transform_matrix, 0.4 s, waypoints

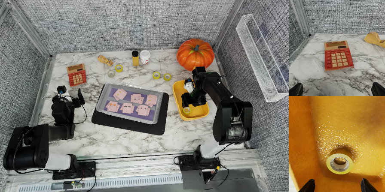R 281 -295 72, -2 11 -99, 12 -99 -11, 60. L 377 337 118, 97 13 -21, 13 -99 -4, 93. Camera -87 -25 889, 47 -3 -88, -6 -100 0
right matrix: 0.993 0.116 -0.024 0.281 0.118 -0.987 0.110 -0.295 -0.011 -0.112 -0.994 0.072; gripper: 0.060
left matrix: 0.210 0.128 0.969 0.377 -0.014 -0.991 0.134 0.337 0.978 -0.041 -0.207 0.118; gripper: 0.093

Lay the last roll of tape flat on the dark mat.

right matrix: 0.923 0.385 -0.011 0.280 0.383 -0.914 0.131 -0.295 0.040 -0.125 -0.991 0.073
left matrix: 0.210 0.128 0.969 0.377 -0.014 -0.991 0.134 0.337 0.978 -0.042 -0.206 0.118
